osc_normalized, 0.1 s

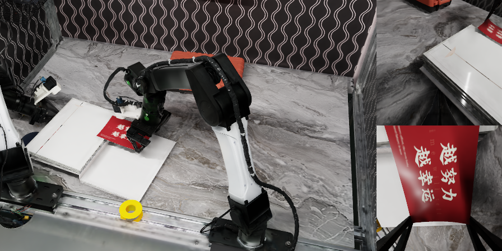R 228 31 63, 1 20 -98, 97 -22 -4, 92. L 293 342 24, 32 -76 -57, -84 -51 20, 0. Camera -569 -286 938, 70 17 -70, 23 -97 0

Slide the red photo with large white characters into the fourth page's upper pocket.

[0.000, 0.000, 0.000, -0.003, -0.003, -0.001, -0.92, 0.000, 0.000, 0.000, 0.000, 0.000, 0.000, 1.00]
